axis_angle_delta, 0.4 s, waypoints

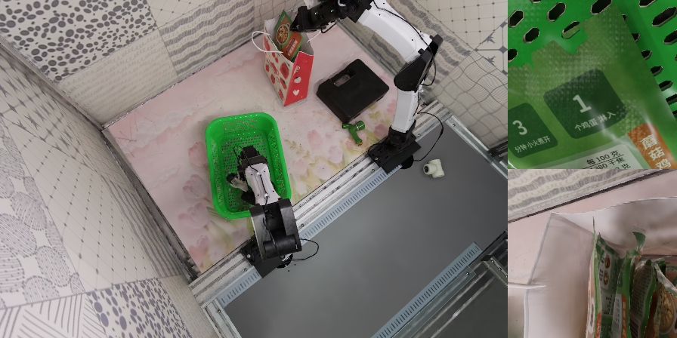R 490 -155 294, 60 27 -75, -12 -90 -41, 3. L 142 249 26, -18 7 -98, 40 -91 -13, 0. Camera -15 389 1033, 24 -19 -95, -59 -81 1

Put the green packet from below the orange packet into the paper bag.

right position: -0.2 0.1 -1.6; rotation: -0.10 0.99 -0.05 1.3; gripper: 0.0
left position: 0.7 -0.2 -0.6; rotation: -0.39 -0.86 0.34 1.6
